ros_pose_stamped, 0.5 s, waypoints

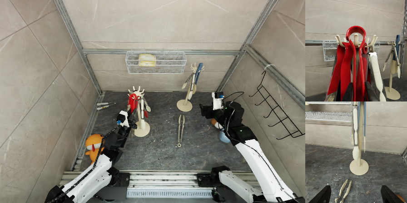R 333 -246 329, 92 17 -35, 18 -98 0, 74. L 279 178 339, 89 -32 32, -34 -94 1, 16. Camera -114 72 885, 64 0 -77, 1 -100 1
right_pose: {position: {x: 0.3326, y: -0.2459, z: 0.3293}, orientation: {x: -0.818, y: -0.073, z: -0.568, w: 0.051}}
right_gripper: {position: 0.0739}
left_pose: {position: {x: 0.2794, y: 0.1775, z: 0.3392}, orientation: {x: 0.574, y: -0.098, z: 0.800, w: 0.144}}
left_gripper: {position: 0.0162}

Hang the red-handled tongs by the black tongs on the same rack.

right_pose: {position: {x: 0.3326, y: -0.2459, z: 0.3292}, orientation: {x: -0.818, y: -0.074, z: -0.568, w: 0.052}}
right_gripper: {position: 0.0745}
left_pose: {position: {x: 0.2856, y: 0.1767, z: 0.3255}, orientation: {x: 0.553, y: -0.097, z: 0.815, w: 0.141}}
left_gripper: {position: 0.0000}
